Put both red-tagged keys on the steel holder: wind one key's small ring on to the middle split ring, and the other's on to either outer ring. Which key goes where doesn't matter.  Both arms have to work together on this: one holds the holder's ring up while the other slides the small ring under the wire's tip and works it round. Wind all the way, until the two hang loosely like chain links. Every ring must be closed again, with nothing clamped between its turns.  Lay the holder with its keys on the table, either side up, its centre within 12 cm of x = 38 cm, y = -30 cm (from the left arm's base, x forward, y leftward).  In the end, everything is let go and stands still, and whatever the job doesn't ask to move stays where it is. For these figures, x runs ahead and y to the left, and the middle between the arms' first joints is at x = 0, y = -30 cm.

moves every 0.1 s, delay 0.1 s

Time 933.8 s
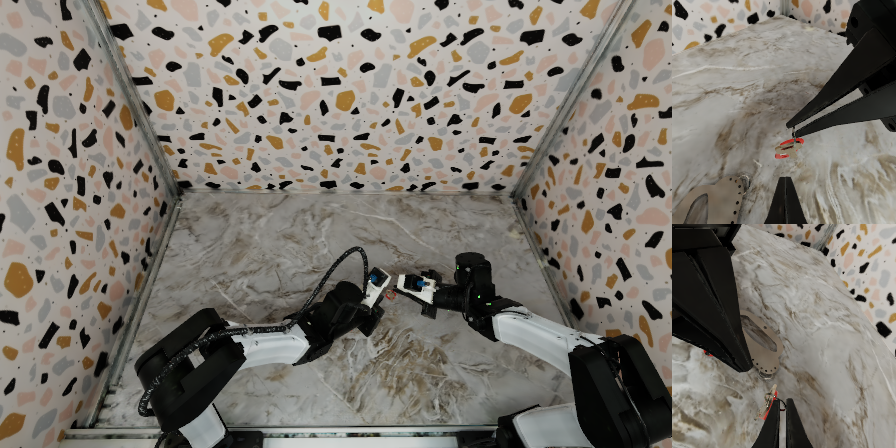C550 R538691361419544540523462589006 L530692354568544559567497426000

R498499499506495503500 L504485501507501495500
R498500499504496503500 L503486501507500495500
R498502498503496503500 L503487500506500496500
R498502498503496503500 L503487500506500496500
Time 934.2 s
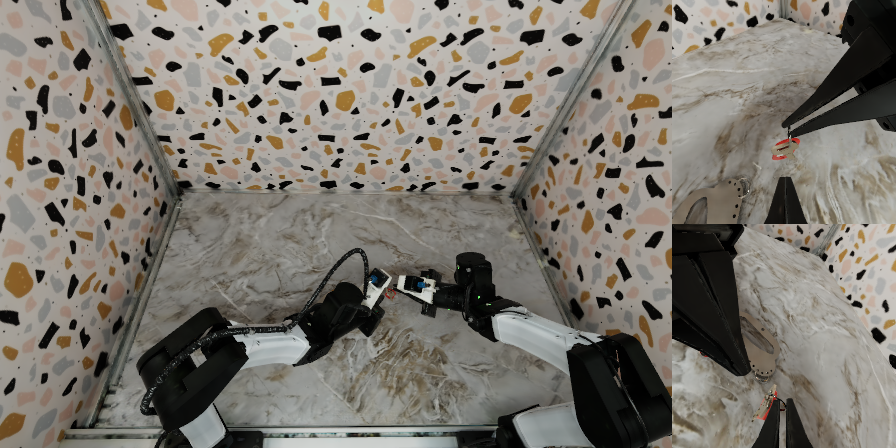C550 R537690361418542540522459589006 L531691354568542560567498426000

R499502498502497502500 L502489500505500496500
R499499499502498502500 L501490501505500496500
R499497500 L501491502503500497500
L501492501502500498500
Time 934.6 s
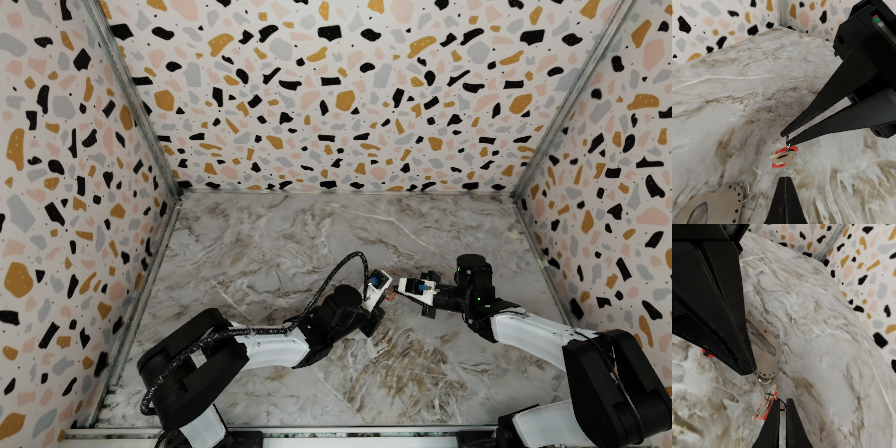C550 R537690360417540538521458589006 L531690354569538561567499425000

L501495501
L500496501
R501502500 L500496500
R501502500 L500497500
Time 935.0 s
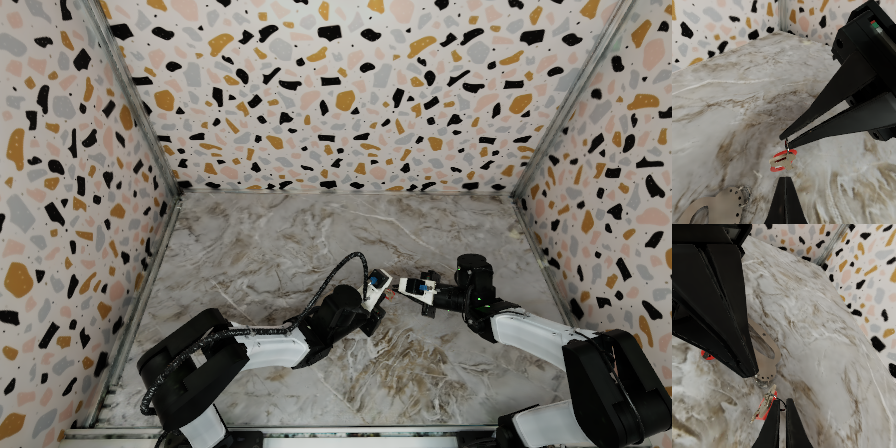C550 R537690360416539538521458588006 L531689354570537562567499425000

L500497500
L500497500
L500497500
L500497500
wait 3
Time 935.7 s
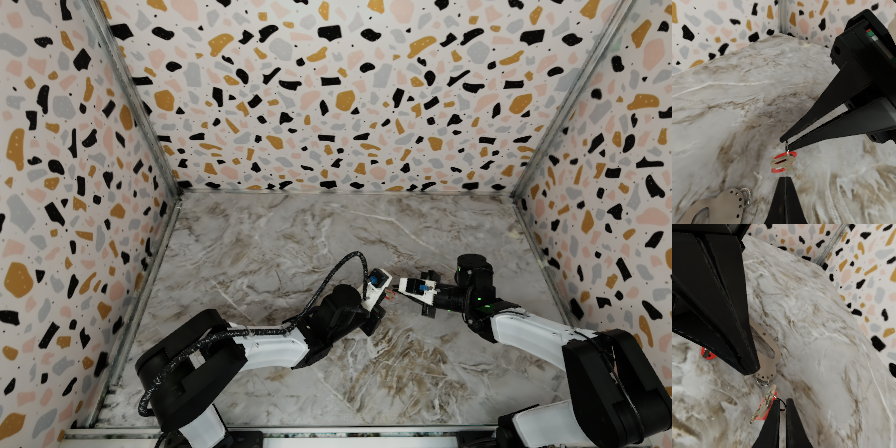C550 R537690360416539538521458588006 L531688354570536562567499425000

hold
R500500498501496501500 L504500500500500500511
R501498497503492503500 L507499500500500500511
R500496496505488504500 L509498500500500500509
R498493495505488505500 L509499501
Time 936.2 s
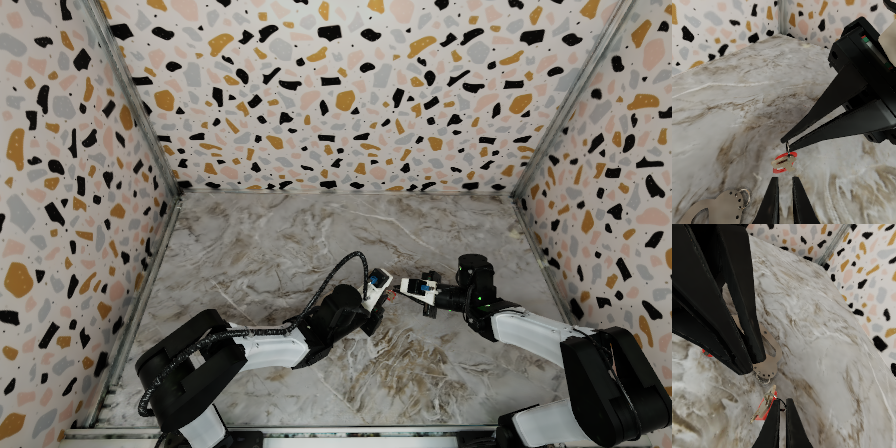C550 R538692360415538535518458589006 L533687354570535562566499425011

R496491496505491504500 L508504503
R495488498505494503500 L507509505
R495488500505496502500 L507512505498499502500
R496489501504497502500 L506512504498499502500
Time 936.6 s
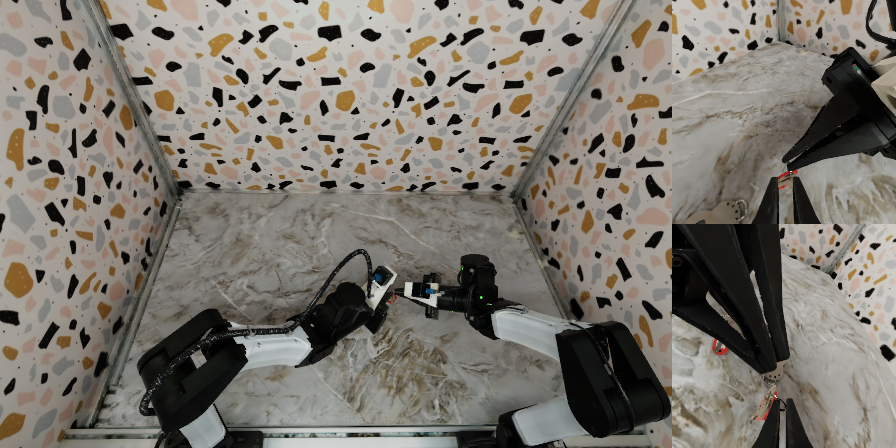C550 R538692359412536531514458590006 L534686355571534562566499425011

R496489502504497502500 L504511503498500502500
R497490503504498502500 L503509502
R498491503504499501500 L503509501
R499494503 L503510501
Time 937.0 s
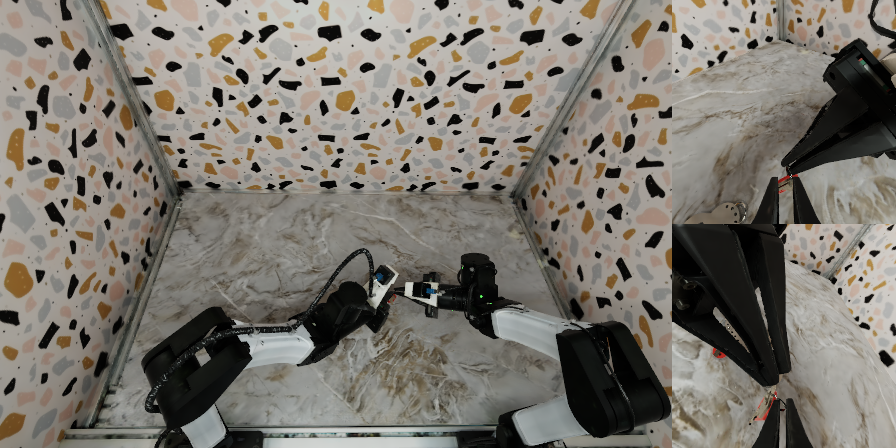C550 R538690359411534530513456589006 L535686355570534562566499425011

R499497502 L503510501
R500497501 L502509501
L501506500
hold
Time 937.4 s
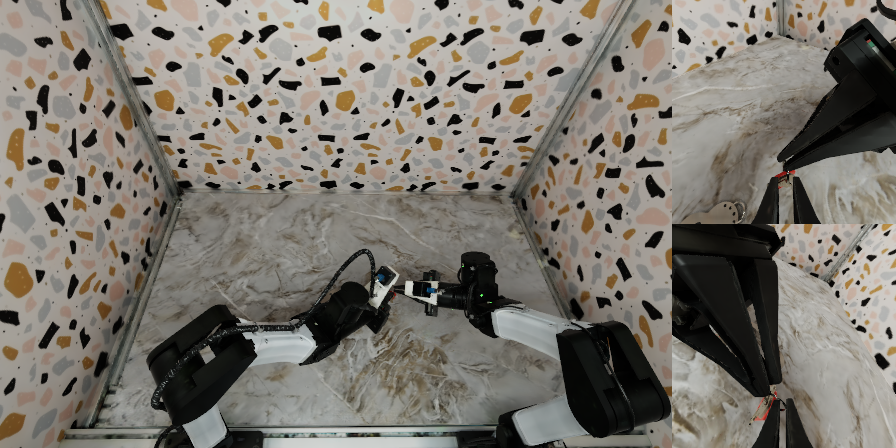C550 R537690359411534530513455588006 L535688355570537562566499425011

hold
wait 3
L501501500
L502501501
L502502501
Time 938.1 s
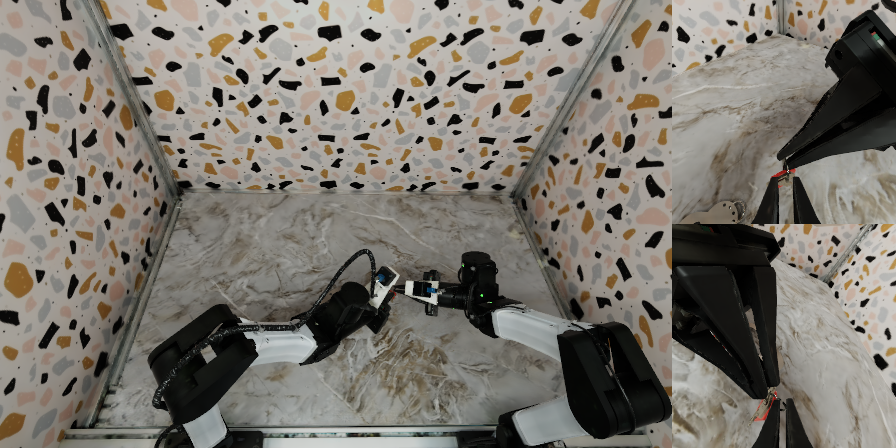C550 R537689359411534531513454588006 L535689356570537562566499425011

L502502501
L502502500
L503501500
L502500500
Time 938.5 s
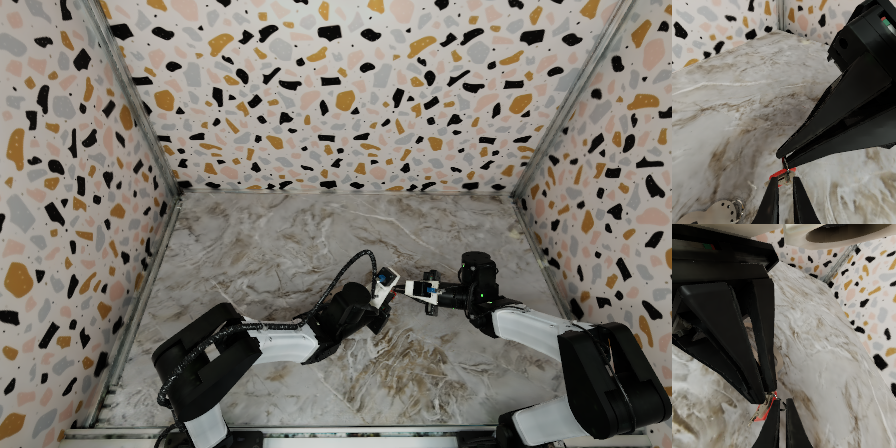C550 R537689359411534531513454588006 L536691356569538561566500425011

L503498500
L503496500
L502495500
L502494500
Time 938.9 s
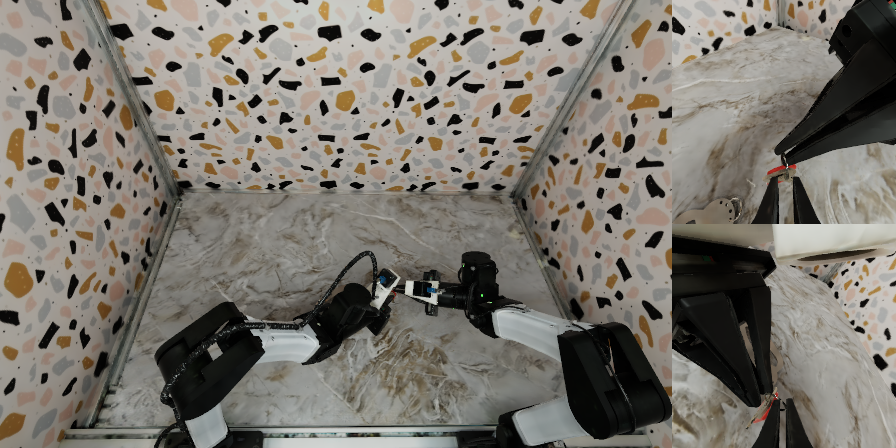C550 R537689359411534531513454588006 L536692356569539561566500425011

L502493500502500497500
L502494500
L501496500
hold
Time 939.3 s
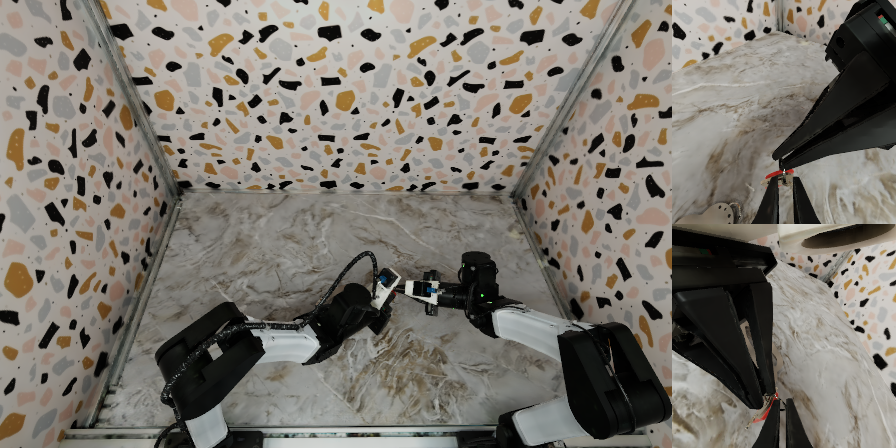C550 R538689360411534531513454588006 L537690356570537561566499425011

hold
hold
L499502500
L499502500
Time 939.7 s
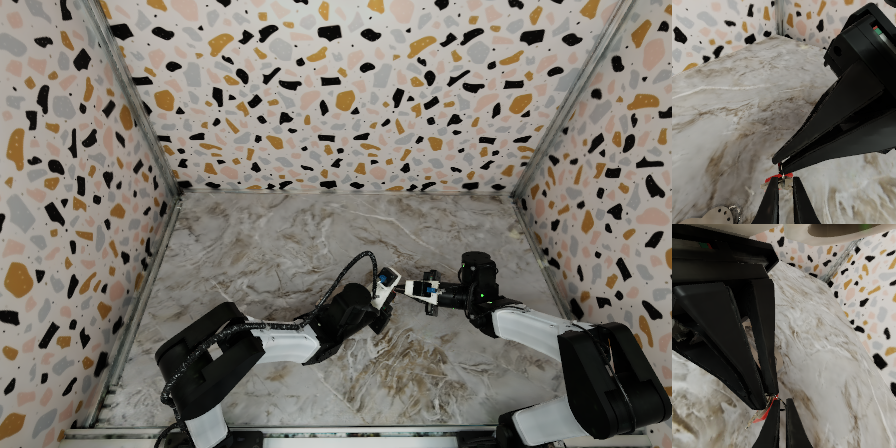C550 R538689360411534531513454588006 L536690356570536562566499425011

L499502500
L499502500
L499502500
L499502499
L499502500
L499502500
L499502500
L499502500
L499502499
L499502499
L499502499
L499502499
L499502499
L499502499
L499502500
L499502500
L499501500499500501495
L499501500500500500495
L500501500500500500495
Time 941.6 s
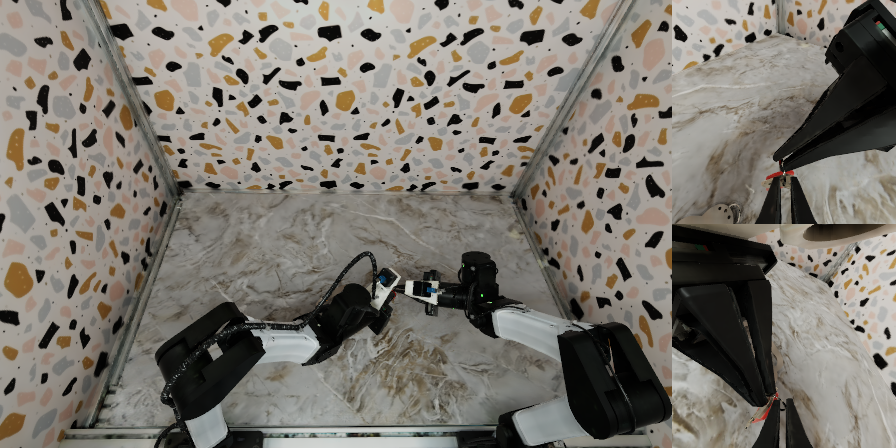C550 R538689360411534531513454588006 L536690356570536562567500426004

hold
hold
hold
L500500500500500500505
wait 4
L500500500500500500514
L500500500500500500506
hold
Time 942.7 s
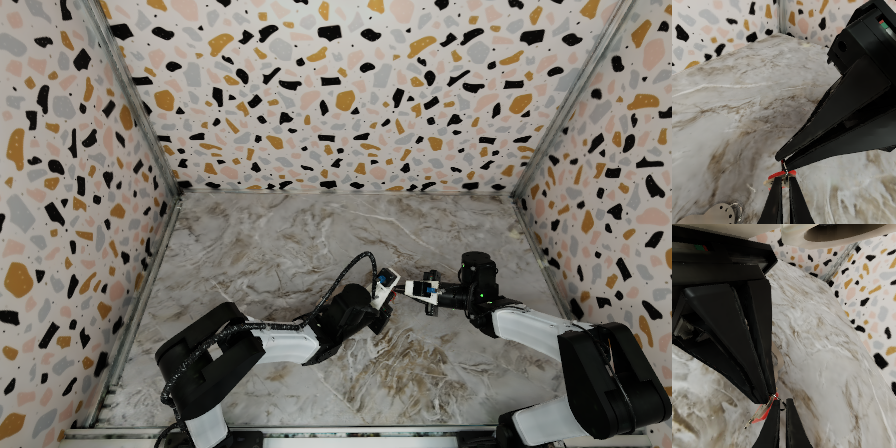C550 R538689360411534531513455588006 L536690356570536562567500426012

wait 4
L501500501
hold
L501501501
L502501501
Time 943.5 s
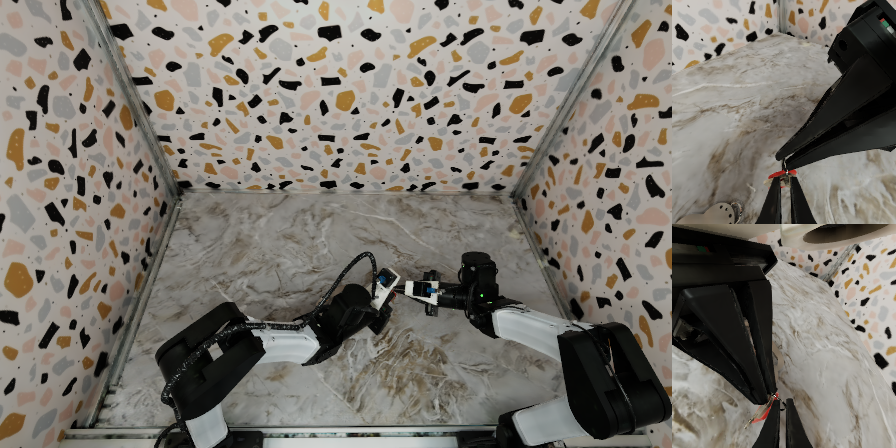C550 R538689359411534531513455588006 L536691356569537562567500426008

L502500501
L502499501
L502497501500500499495
L502497501500500499495
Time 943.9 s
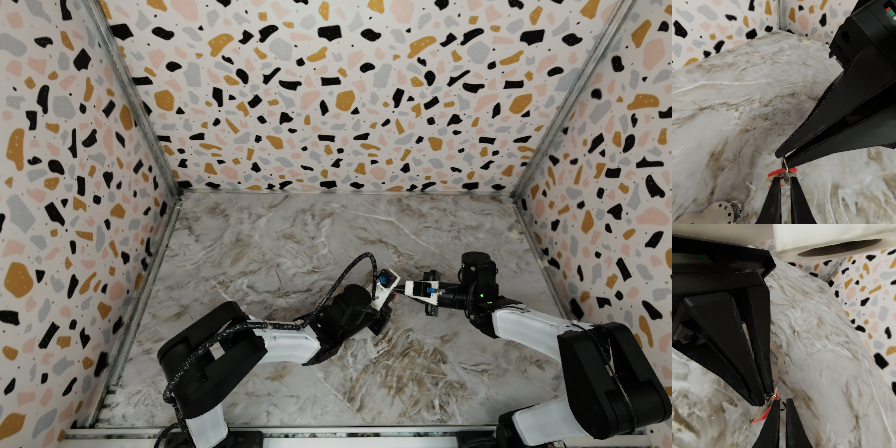C550 R538689359411534531513455588005 L536691356569537562567500426003

L502496501
L502497501
L502497501
L502497501500500499505
L502497501
L502497501
L502497501
L501497501
L501497501
L501497501
L501497501
L501497501
L501497501
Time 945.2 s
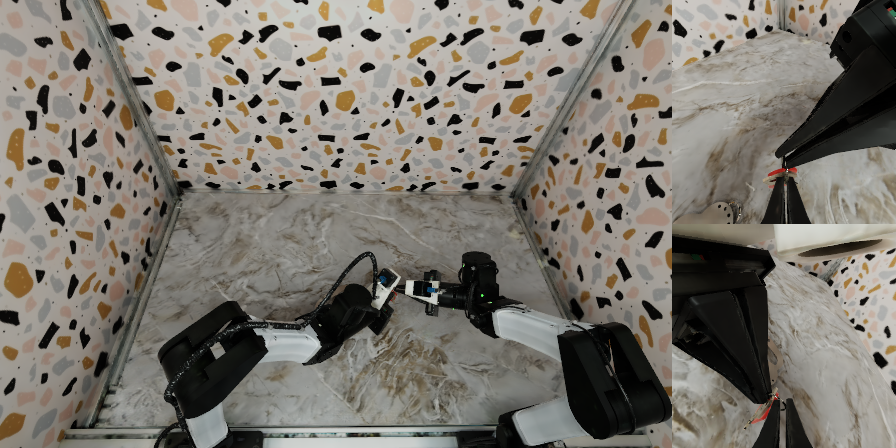C550 R538689360411534531514455588005 L536691356569538562567499426003

L501497500
L501497500
L500497500
L501497500
L500497500
L500498500
L501498500
L500498500
L500498500
L500498500
L500498500
L500498500
L500498500
L500498500
L500498500
R499500500500499500514 L501498500
R499500501500499500505 L501498500
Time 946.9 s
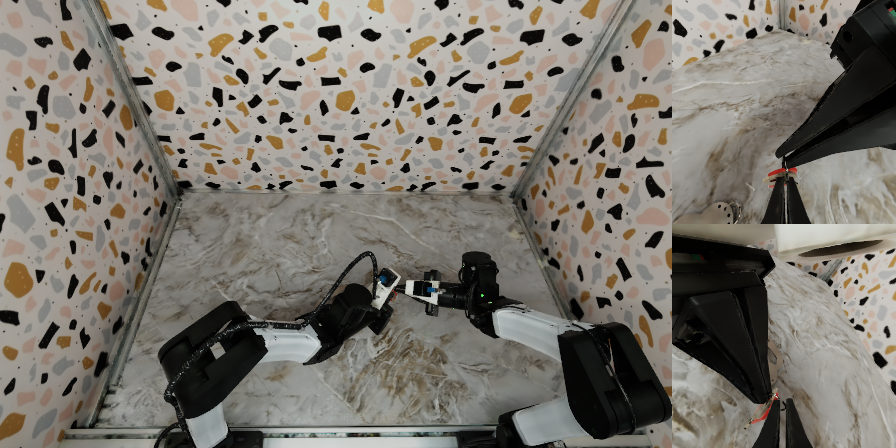C550 R538689360411534532514454588012 L536691356569538562567499426003

hold
R499502498 L500498500
R501502498497499500500
R503501497497499500500
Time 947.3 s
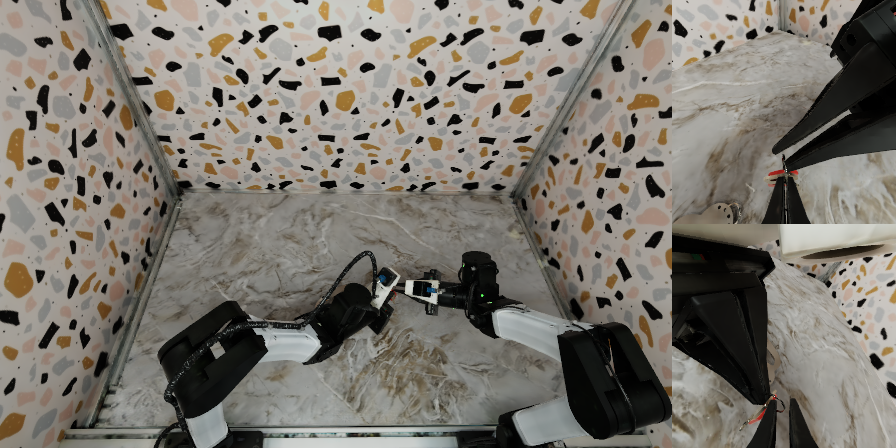C550 R538689360411534532514453587010 L536691356569537562567498426002

R505501496497498500500
R507501494496498500500
R509499494496499501500
R510498496497500501500
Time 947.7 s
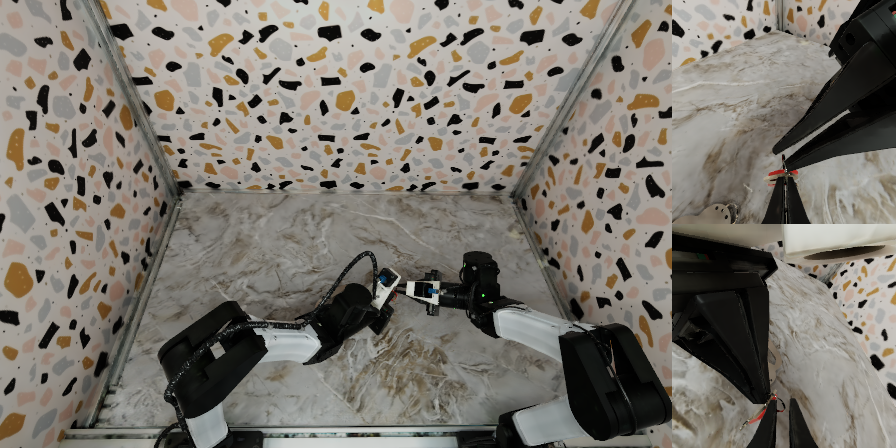C550 R539688359411533531512453587010 L537691356570537561566498425002

R511498497 L498500502
R512499497 L497502502
R510500498497501500500 L497503501
R508501499497501500500 L497504501
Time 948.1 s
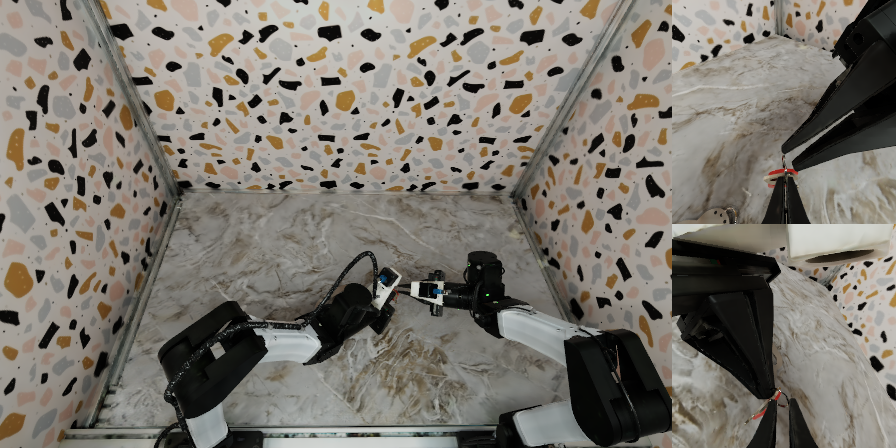C550 R540687358410533530512453587010 L537690356571535561566498425002

R506501499 L497504501
R506502500 L497504501
R506502501 L498504500
R506501501 L498504500
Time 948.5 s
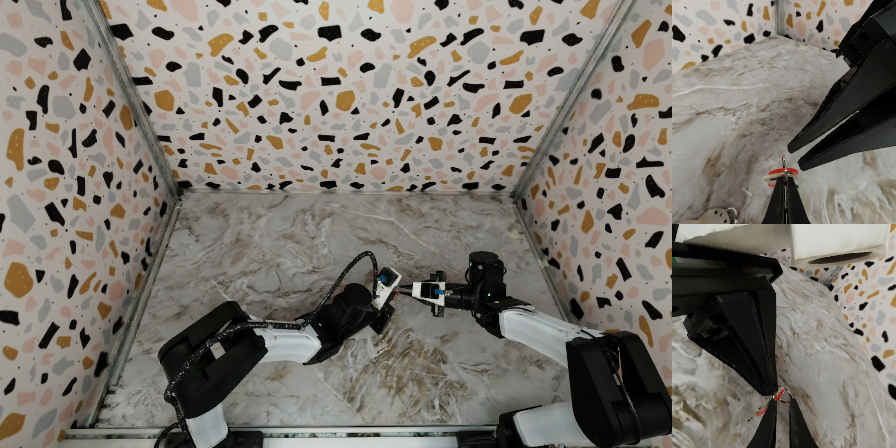C550 R541687358410533529512454588010 L537690356571535561566498425002

R504501501 L498504500
R502500500 L498503500
L499503499
L500502499
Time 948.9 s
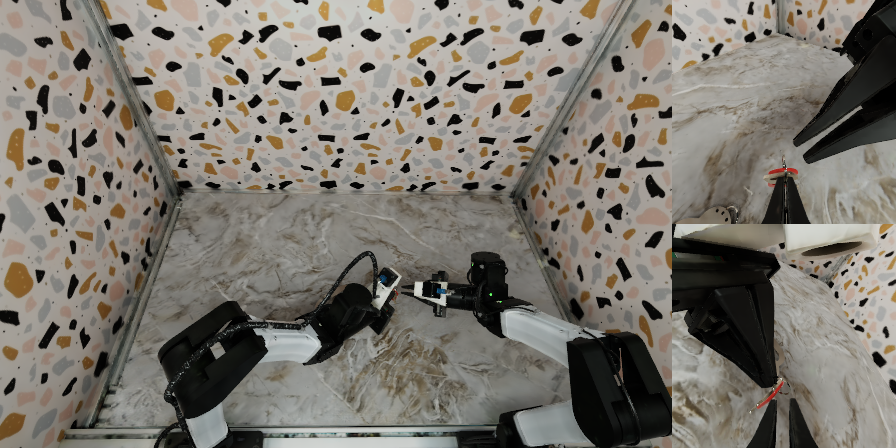C550 R542688358411534530513455589010 L537691356570537561566498425002

hold
hold
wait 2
R500503501496502498500 L495502498500500502500
R500506501491504497500 L491504496499501504500
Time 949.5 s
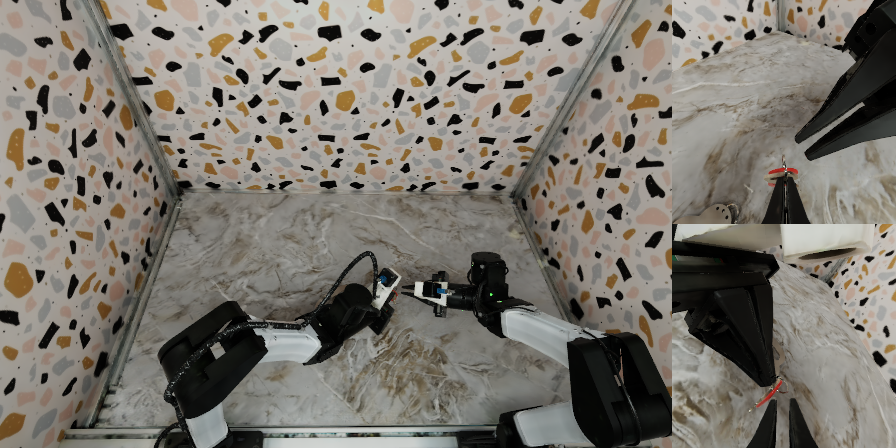C550 R542688358411534530513456589010 L537691356570537561566499425002

R498511500484508495500 L478508490498502507500
R497514501478512492500 L468514484496503510500
R492518498470516488500 L450522477493503514500
R491521498465519485500 L440526471491505516500
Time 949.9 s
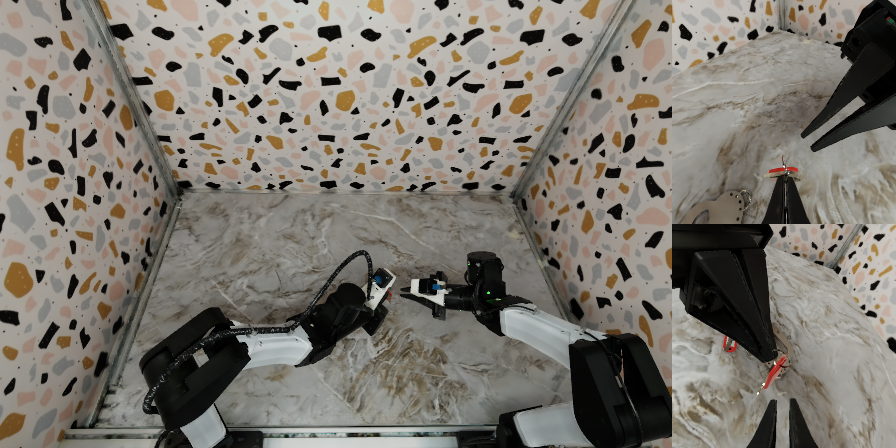C550 R540690357414543528516470594010 L529689353568540561566503425002

R491523497463523481500 L431528464489507517500
R492526496461526478500 L427529460487508516500
R492530496463527475500 L426530457485509513500
R494533496464528473500 L427532455484510511500
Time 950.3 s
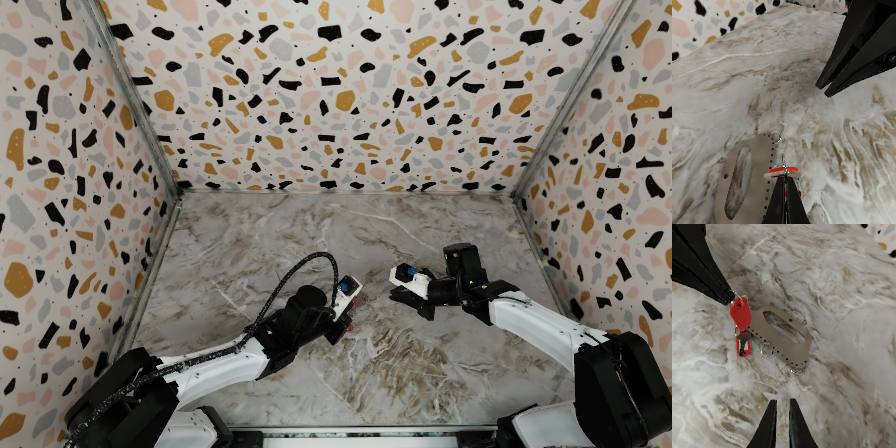C550 R533692356427564524529496596010 L506688346564550559565506424002

R496534495468529470500 L433531456484510508500
R497531495472529468500 L440530457485510505500
R497528495478529467500 L453528463486508503500
R499527496483529466500 L462526468487507501500
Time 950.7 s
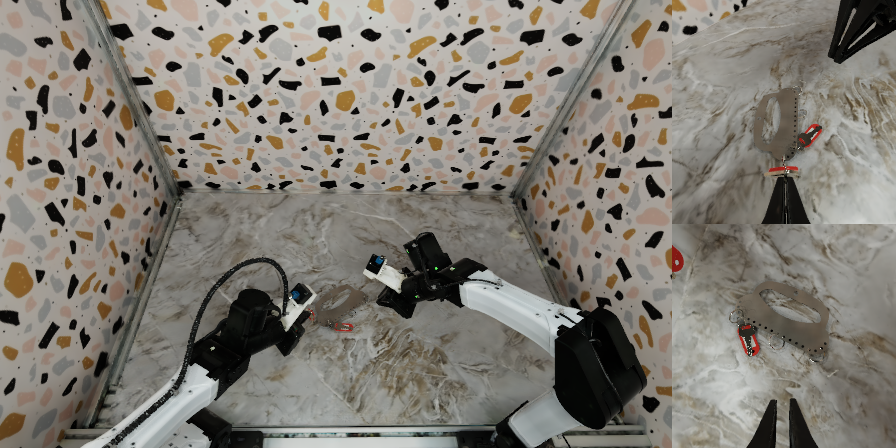C550 R527697355451585517549510587010 L482688340561554558566505425002

R500527496488528465500 L477524475489506500500
R500525497492527464500 L485521481490505500500
R499523498497526464500 L496521484491505500500
R499521498502524464500 L501518487492504499500
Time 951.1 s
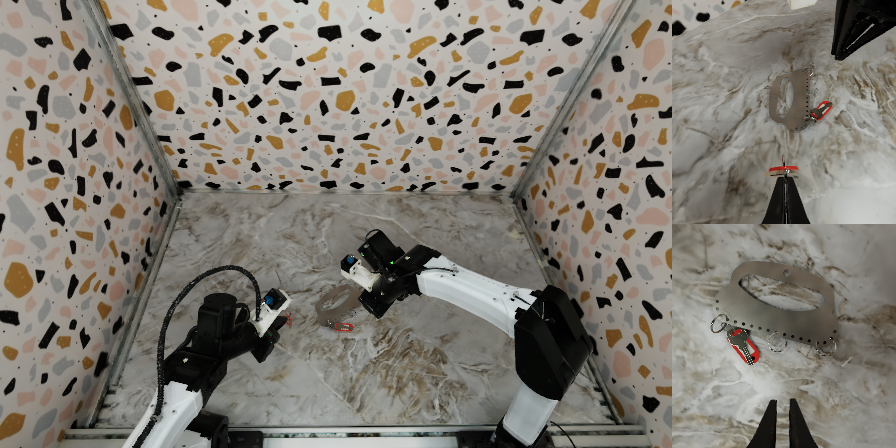C550 R520701354480597516567502574010 L474689337561556557566504425002

R499520498506521467500 L503515489493504498500
R500518499509518469500 L503515490493503498500
R501516501510514474500 L503515491493503498500
R501514502510511478500 L503516491493503499500
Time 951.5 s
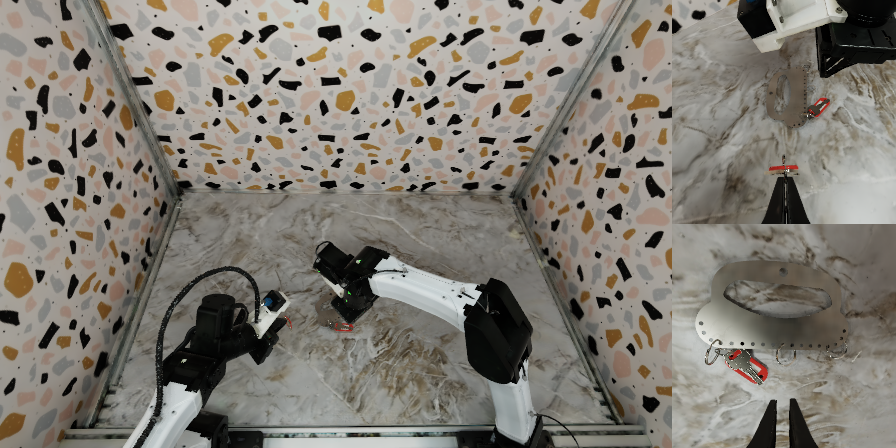C550 R513706353506598521575481564010 L474689337561555556566504425002

R503512502508507483500 L503516491493503499500
R504511502506505487500 L503514492493503499500
R507509502504503490500 L502509494495502499500
R508508502504502491500 L501504497
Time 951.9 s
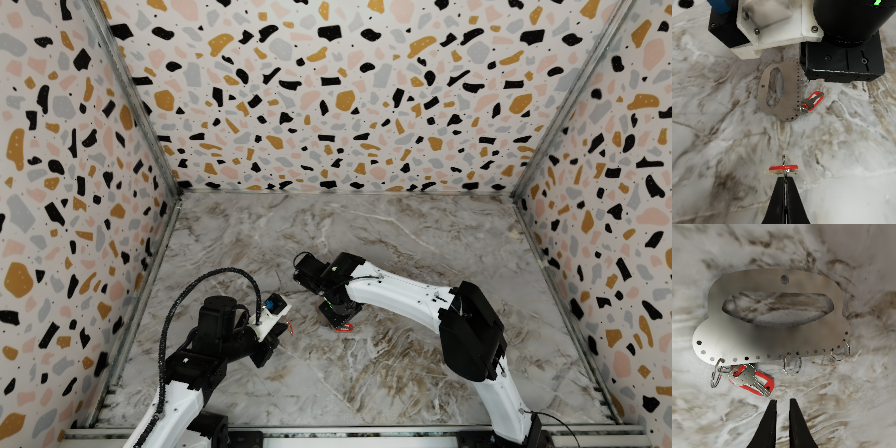C550 R510707353515596525576473559010 L475693335563558552564499423002

R509507502503502492500 L500501498
R508508502503501492500 L500500500
R507508502503501492500
R507508502503501493500
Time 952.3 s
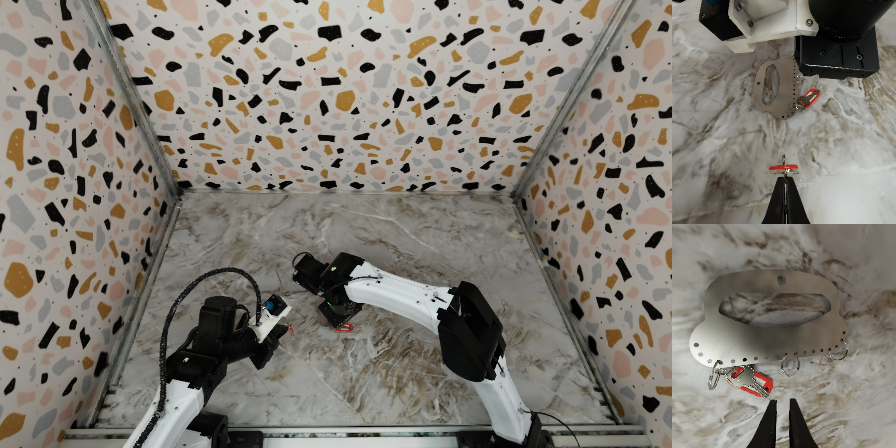C550 R511707353517595526576470558010 L475693334564558551564498423002

R506507501502501494500
R505504500501500496500
R504502500
hold
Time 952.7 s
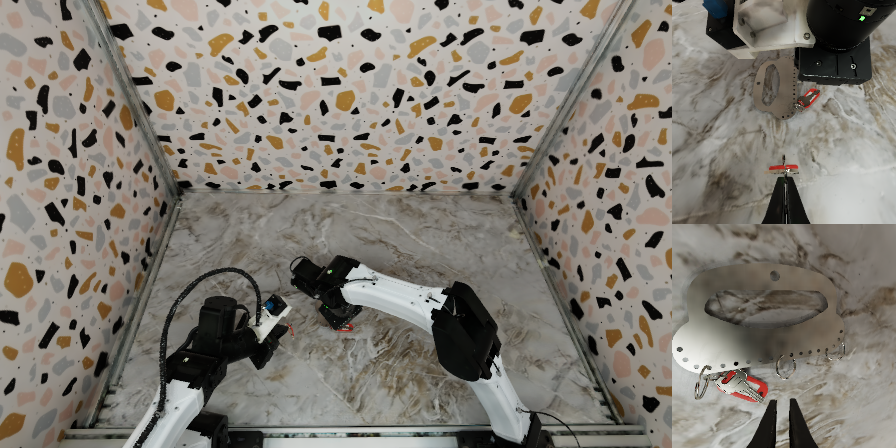C550 R512709353521594528575467557010 L475693334564558551564498423002

hold
hold
hold
R497501501502497501506
R495501504504495502506
